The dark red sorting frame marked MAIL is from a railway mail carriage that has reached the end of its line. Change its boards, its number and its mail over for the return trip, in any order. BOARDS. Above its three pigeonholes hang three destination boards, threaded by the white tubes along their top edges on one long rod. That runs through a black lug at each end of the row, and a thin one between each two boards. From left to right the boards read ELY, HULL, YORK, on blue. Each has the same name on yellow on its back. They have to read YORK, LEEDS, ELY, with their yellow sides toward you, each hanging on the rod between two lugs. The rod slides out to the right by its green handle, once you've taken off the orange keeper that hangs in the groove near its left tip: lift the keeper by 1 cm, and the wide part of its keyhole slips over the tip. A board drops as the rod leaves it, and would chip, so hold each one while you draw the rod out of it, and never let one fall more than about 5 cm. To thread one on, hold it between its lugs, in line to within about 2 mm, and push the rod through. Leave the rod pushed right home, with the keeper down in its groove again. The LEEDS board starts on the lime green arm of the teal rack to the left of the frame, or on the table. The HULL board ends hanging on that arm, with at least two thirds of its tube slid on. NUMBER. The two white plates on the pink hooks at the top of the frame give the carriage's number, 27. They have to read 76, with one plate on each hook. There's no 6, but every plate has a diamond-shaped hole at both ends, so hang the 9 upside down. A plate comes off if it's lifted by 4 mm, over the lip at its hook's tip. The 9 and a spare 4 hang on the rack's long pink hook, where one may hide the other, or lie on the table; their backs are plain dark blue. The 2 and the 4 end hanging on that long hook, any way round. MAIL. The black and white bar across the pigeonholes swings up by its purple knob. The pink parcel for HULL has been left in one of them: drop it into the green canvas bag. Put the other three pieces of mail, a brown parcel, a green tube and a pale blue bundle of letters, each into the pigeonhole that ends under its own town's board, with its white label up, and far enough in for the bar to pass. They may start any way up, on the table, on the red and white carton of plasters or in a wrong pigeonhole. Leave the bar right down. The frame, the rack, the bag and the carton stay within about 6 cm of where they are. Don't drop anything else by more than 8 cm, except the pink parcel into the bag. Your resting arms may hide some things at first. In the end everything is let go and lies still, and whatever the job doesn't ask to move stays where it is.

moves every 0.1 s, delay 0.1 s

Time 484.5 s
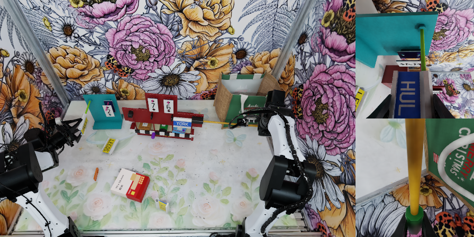C550 R598678390527584547510449586017 L397682398562504578505400501054

L500501505
L499500503
L499500502
L499500502
L499500502
L499500502
L499501508
L499502513498499499490
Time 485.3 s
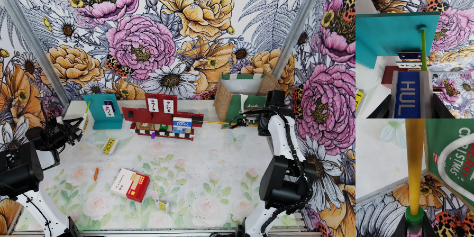C550 R598678390527584547510449586017 L398682400562504578505400501054

L498503518
L499503518
L499503518
L499503518
L498502518
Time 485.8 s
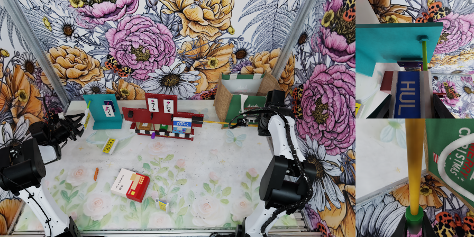C550 R598678390527584547510449586017 L397682407562504578504400502054

L499502518499500499490
L499502516
L499502515500501500490
L499502512
L499501509
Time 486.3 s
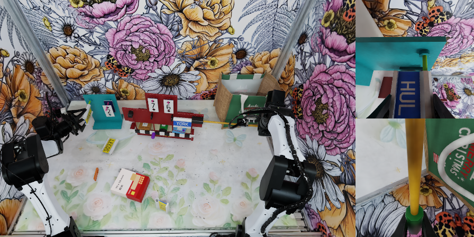C550 R598678390527584547510449586017 L397682414563504578504400502054

L500502504
L500502502
L500502501
L499502501
hold
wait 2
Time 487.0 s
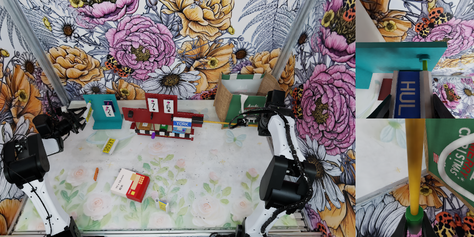C550 R598678390527584547510449586017 L397682415563504577504400502054

hold
hold
hold
L500500499501500501536
L499500499501500501536
L497500498501500501523
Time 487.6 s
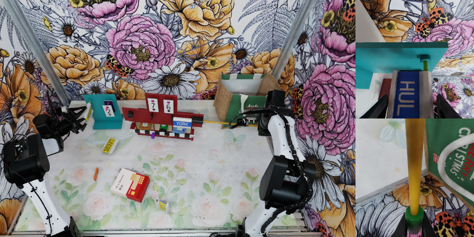C550 R598678390527584547510449586017 L397682416563504577504400502088

L494500497
L494499490501501501500
L494499482501503501500
L488497473504503504500
L483493465508503508500
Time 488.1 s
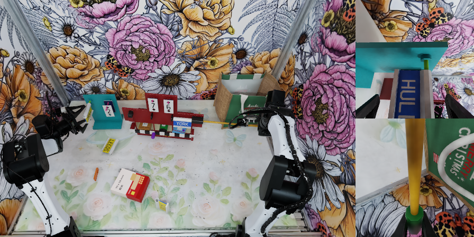C550 R598678390527584547510449586017 L395684413564505577504400503088

L491482454516503516500
L501470446523504524500
L525461439531506533500
L542460437536508539500
L550470444539506543500
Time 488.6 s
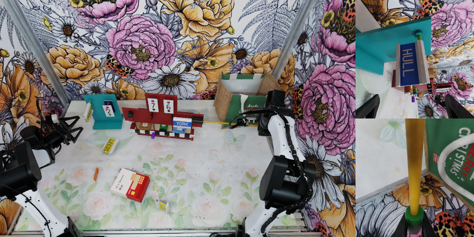C550 R598678390527584547510449586017 L395681397563505577524404487088

L550480453541504546500
L555490467543504549500
L556493476545503551500
L561490485551503554484
L565488489554502554484
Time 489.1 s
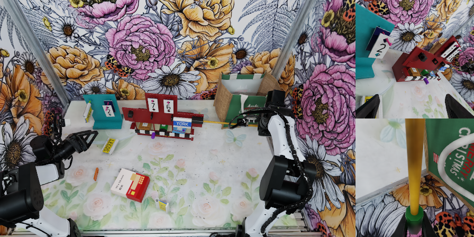C550 R598678390527584547510449586017 L421676380569506572566453441082

L568488490558502554491
L568487488560502552500
L565486484561501550500
L563485481561501547500
L561487487560501543500
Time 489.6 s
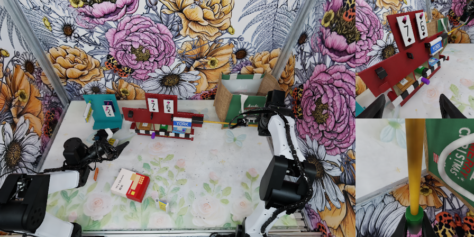C550 R598678390527584547510449586017 L454675374577503564557541429073

L559489495558501540500
L556494508555501536500
L554496518552501533500
L550503529545500528500
L548510534538501524500
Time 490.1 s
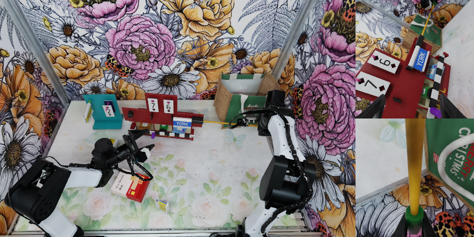C550 R598678390527584547510449586017 L481676376583500556520593470073

L540516535529500519500
L533518532523500515500
L528510525516499510500
L527503520512500506500
L521496513508500503500
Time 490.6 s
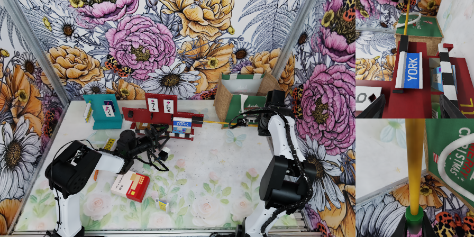C550 R598678390527584547510449586017 L496683389584501554501600496073

L515496508504500501500
L506500504
L502502501
L501503500
L500502500
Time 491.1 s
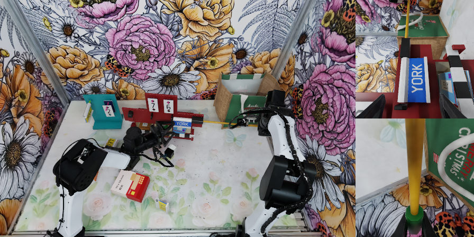C550 R598678390527584547510449586017 L500682391584499554500600501073

L501502500
L501502499
hold
hold
hold
hold
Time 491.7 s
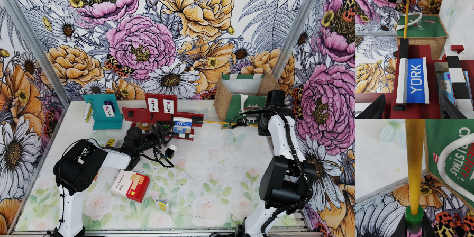C550 R598678390527584547510449586017 L500682391584500554500600501073

hold
L508504507495499500513
L517507513491499500513
L523505516492499500507
L522503515493499500500
L518500513497499500500
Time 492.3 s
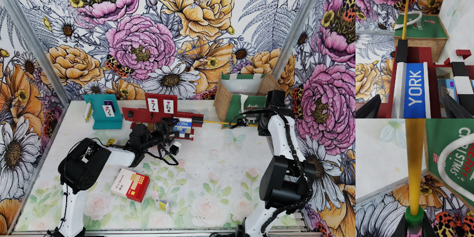C550 R598678390527584547510449586017 L505682394584502555500600496085

L516497512500500500500
L510498508
L505499504
hold
hold
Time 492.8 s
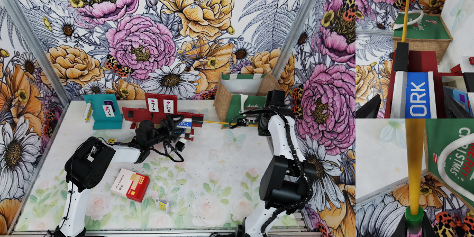C550 R598678390527584547510449586017 L510682398584503555500600495085

hold
L501499501500500500460
L500499501501500500460
L500500501500500500477
L500499500501500500490
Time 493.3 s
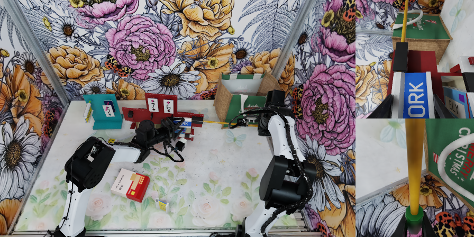C550 R598678390527584547510449586017 L510682398584503555500600495054

L500499500501500500490
L500499500501500500491
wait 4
R508500499500499500490
R515500499500498500490
R524500498
R528500498
R528500500500497500490
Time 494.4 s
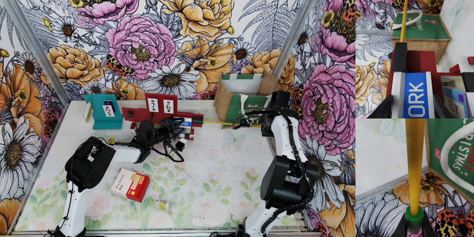C550 R602678388527584546511449586017 L511682398584503555500600495054

R529500499
R529501499
R529501499
R528501499500499499490
R525502499
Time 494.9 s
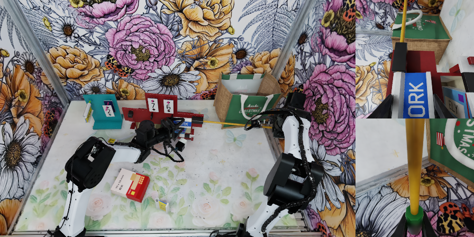C550 R613678387527584547511449585017 L511682398584503555500600495054

R520502499
R515502501499500500490
R510503502
R506503501
R505504499
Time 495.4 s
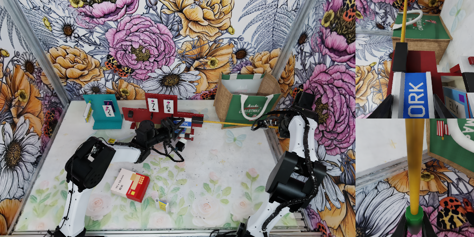C550 R618677387527584548510448585017 L511682398584503555500600495054

R505504499
R505504499
R505504499
R504503499
R502501499
hold
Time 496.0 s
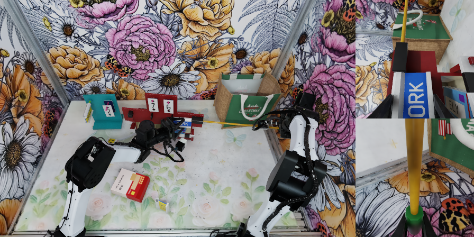C550 R619678387526584547511449586017 L511682398584503555500600495054

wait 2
L497493492502499499490
L494486483504499497490
L493492476501498498490
L493493472498498499490
L485504469487495503490
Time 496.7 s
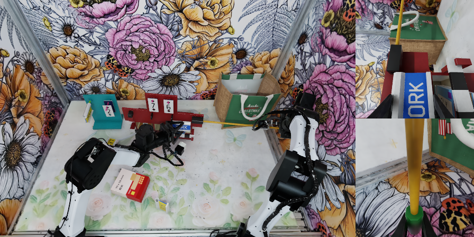C550 R619678387526584547511449586017 L509685394583504555499600494054

L476518465476492508490
L453514473468485509490
L435506482464478508490
L422502485462474507490
L413506485461471507490
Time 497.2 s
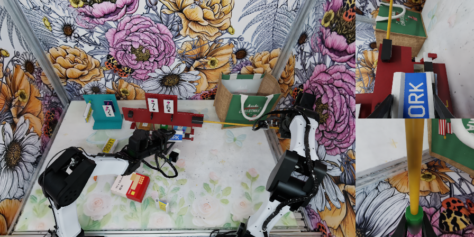C550 R619678387526584547511449586017 L495684383572528563495593464054

L412517485460470507490
L414525484460470507490
L414536482459468507490
L412537481459467506490
L413532475460466505490
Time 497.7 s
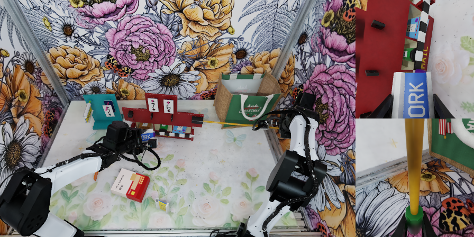C550 R619678387526584547511449586017 L462688382542561568511571430054

L412528469461465504490
L415523457462465504490
L418520448463465504490
L423514437463464503490
L427508430463463503490
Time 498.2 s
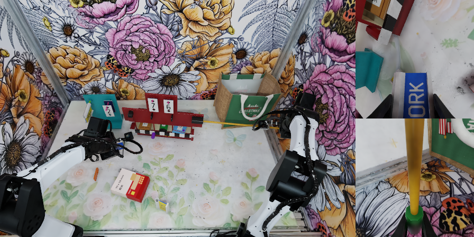C550 R619678387526584547511449586017 L429697373511588547543538418054

L433501423463462503490
L438496417463461503490
L446496415461460503490
L452497415459458504490
L457501422459458505490
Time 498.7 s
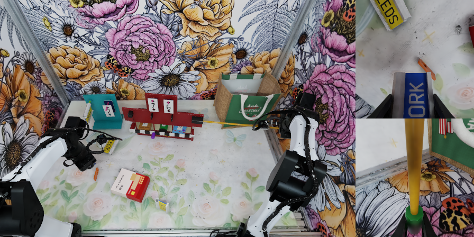C550 R619678387526584547511449586017 L405696352493599510579512440054

L461506428457458505490
L467510438459463506490
L474509447462468507490
L486511459466479506490
L493513467468486506490
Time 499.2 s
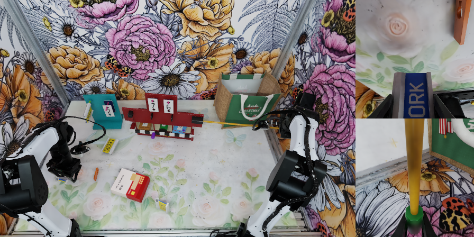C550 R620678387526584546511449586017 L391703338491593466597501478054

L499514472470492504490
L501514475472495503490
L502507477477498502490
L503500479481499501490
L504493479485499500490
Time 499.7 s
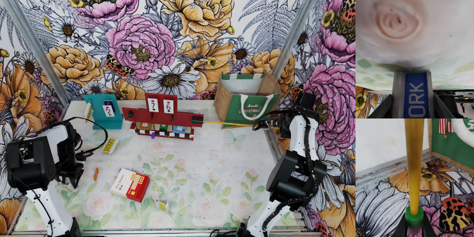C550 R620678387527584546511449586017 L390712337490583445599501484054

L503493479487499500490
L503493479488499499490
L503493479488500499490
L503493479488500499490
L503493479488500499490
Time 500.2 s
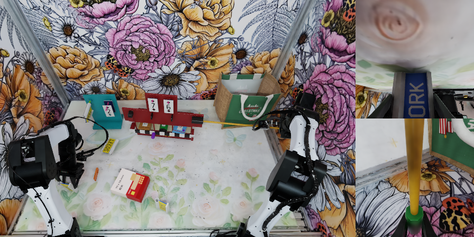C550 R620678387527584546511450586017 L390712337490582444599501484054

L503493480489500499490
L503493482490500499490
L503493486493500499490
L502493491495500499490
L502495495
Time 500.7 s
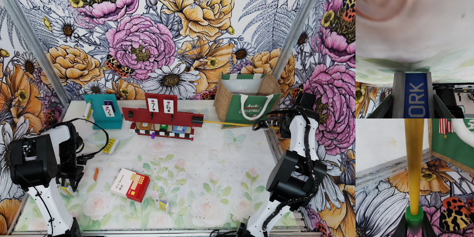C550 R620678387527584546511450586017 L390711333490577437599500484054

L501496498
L501498500
hold
hold
hold
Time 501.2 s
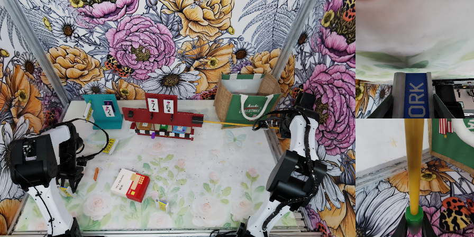C550 R620678387527584546511449586017 L391710331491576435599499484054

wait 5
L500503502503500500490
L500506502504501501490
L500509502505502501490
L499510501505502501490
L499509502504502501490
L498509503504502500490
L498509503503501500490
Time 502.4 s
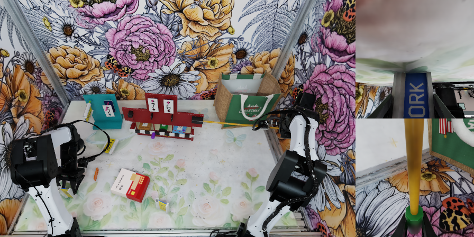C550 R620678387527584546511449586017 L391712331490576436599499483054

L500500500500500500490
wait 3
L500500500500500500536
L500500500500500500536
L500500501500500499523
L501501502
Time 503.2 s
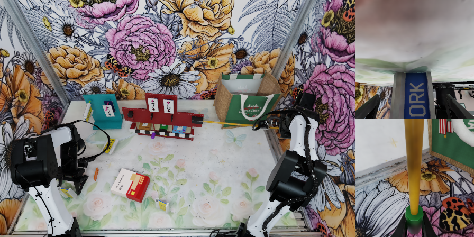C550 R620678387527584546511449586017 L391712331490576436599499483088

L501497506506500497500
L502494509511499496500
L502485513519499495500
L503478515524499495500
L499471511526499498500
L495469506524499501500
